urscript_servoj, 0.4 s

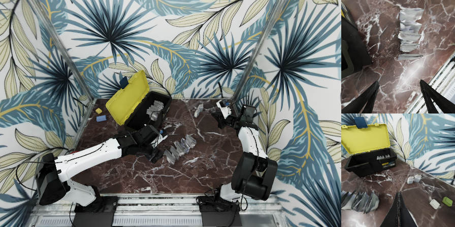R joints -20 85 61 -16 -54 -35, 401 -301 235, 69 62 -38, 67 -74 0, 0. L joints -55 85 69 -45 -3 -6, 219 12 168, 30 -36 -88, -75 -66 2, 83. Camera -118 -58 894, 62 -1 -78, -1 -100 0
servoj([-0.3505, 1.4815, 1.0607, -0.2838, -0.9463, -0.6141]) # right
rq_move(255) # right
servoj([-0.9522, 1.4854, 1.2010, -0.7923, -0.0465, -0.1033]) # left
rq_move(28) # left

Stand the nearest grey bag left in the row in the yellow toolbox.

servoj([-1.0642, 1.4569, 1.0590, -0.6782, -0.0983, -0.1685]) # left
rq_move(26) # left
